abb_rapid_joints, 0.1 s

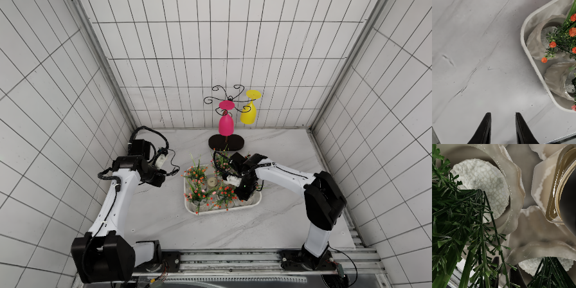R joints 42 106 79 -63 -9 -10, 235 -58 82, -10 11 -99, 79 -59 -15, 10. L joints 3 73 67 -65 8 21, 274 293 185, 33 -13 -93, -36 -93 0, 24. Camera -120 59 882, 64 0 -77, -1 -100 0
T_ROB_R: MoveAbsJ [41.9,106.2,79.0,-62.8,-9.2,-10.4], vmax, fine, tool0;
T_ROB_R: g_MoveTo 10.1;
T_ROB_L: MoveAbsJ [3.3,73.1,67.2,-64.6,7.9,21.2], vmax, fine, tool0;
T_ROB_L: g_MoveTo 24.0;

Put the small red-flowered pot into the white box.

T_ROB_R: MoveAbsJ [42.0,108.1,76.8,-60.3,-9.2,-10.4], vmax, fine, tool0;
T_ROB_R: g_MoveTo 0.0;
T_ROB_L: g_MoveTo 24.3;
